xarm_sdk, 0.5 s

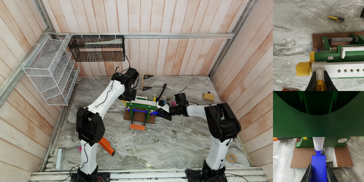R 369 -81 42, 16 83 -53, 98 -20 -1, 24. L 400 108 167, 27 -4 -96, -21 -98 -2, 13. Camera -123 71 887, 63 -2 -78, -2 -100 0
right.set_servo_cartesian([369.3, -81.2, 42.3, -179.1, -58.3, 78.0])
right.set_gripper_position(215)
left.set_servo_cartesian([400.0, 107.6, 167.3, -179.0, -15.6, -12.3])
left.set_gripper_position(119)

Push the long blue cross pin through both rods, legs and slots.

right.set_servo_cartesian([370.2, -77.6, 42.4, -179.6, -58.2, 78.5])
right.set_gripper_position(0)
left.set_servo_cartesian([400.0, 107.7, 167.3, -178.9, -15.5, -12.2])
left.set_gripper_position(99)
